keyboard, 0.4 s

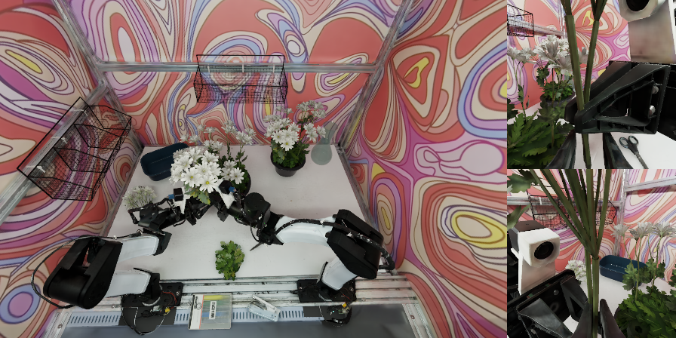R -142 601 391, -87 -3 48, 48 0 87, 4. L -144 633 390, 91 -15 39, 39 3 -92, 27. Camera 857, 1 77 64, 100 -1 0

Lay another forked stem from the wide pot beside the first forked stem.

R> x2 L> d4 r1 w2 x12
